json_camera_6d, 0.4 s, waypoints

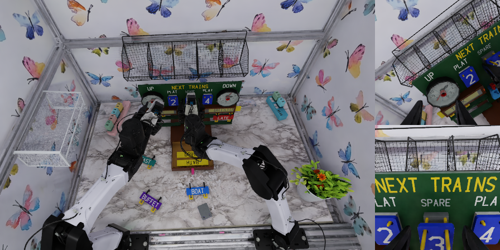R 13 -100 899, -3 -83 56, 100 -2 1, 65. L -133 -64 782, 16 -76 63, 84 44 32, 40. Camera 945, -2 -57 -82
{"right": {"position": [0.013, -0.100, 0.899], "rotation": [-0.005, -0.560, -0.829, 1.000, -0.025, 0.011], "gripper": 0.065}, "left": {"position": [-0.133, -0.064, 0.782], "rotation": [0.524, -0.470, -0.710, 0.836, 0.443, 0.323], "gripper": 0.040}}

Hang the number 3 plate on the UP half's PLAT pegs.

{"right": {"position": [0.012, -0.102, 0.903], "rotation": [-0.008, -0.563, -0.827, 1.000, -0.027, 0.009], "gripper": 0.066}, "left": {"position": [-0.133, -0.064, 0.782], "rotation": [0.524, -0.471, -0.710, 0.836, 0.444, 0.322], "gripper": 0.040}}
